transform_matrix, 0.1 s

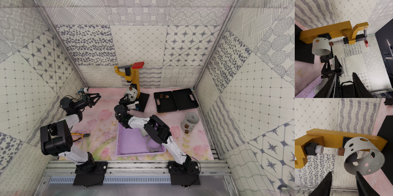R 444 90 204, 99 -16 -1, -3 -13 -99, 46. L 399 284 280, 56 -82 7, -19 -5 98, 32. Camera -118 -60 895, 63 -1 -78, 0 -100 1
right matrix: -0.161 -0.027 0.987 0.444 -0.979 -0.126 -0.163 0.090 0.128 -0.992 -0.006 0.204; gripper: 0.046
left matrix: 0.804 -0.194 0.562 0.399 0.564 -0.051 -0.825 0.284 0.189 0.980 0.069 0.280; gripper: 0.032

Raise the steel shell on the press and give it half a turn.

right matrix: -0.194 -0.031 0.980 0.451 -0.976 -0.092 -0.196 0.095 0.097 -0.995 -0.012 0.200
left matrix: 0.805 -0.194 0.561 0.399 0.563 -0.050 -0.825 0.284 0.188 0.980 0.069 0.280
